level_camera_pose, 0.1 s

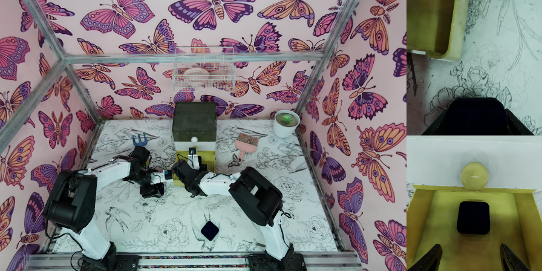R -50 837 502, -1 61 79, 100 -2 2, 69. L -206 868 407, 41 91 2, 13 -4 -99, 59. Camera 907, -1 77 64, 100 1 0
R488709376499561579600498502069 L448717352541591502513496401059

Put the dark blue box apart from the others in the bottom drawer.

R492705358486571569598497522074 L450706356536592516547497412017
